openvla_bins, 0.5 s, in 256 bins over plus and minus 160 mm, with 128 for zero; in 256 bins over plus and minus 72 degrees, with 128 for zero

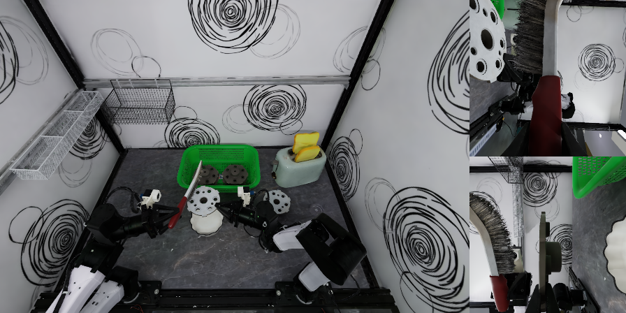R -60 183 780, -93 -27 25, -1 68 73, 6. L -182 179 656, 95 -22 23, 1 -70 -71, 31. Camera 882, -1 -67 -74

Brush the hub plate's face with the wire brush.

130 128 128 128 128 128 0 109 141 141 145 99 129 0
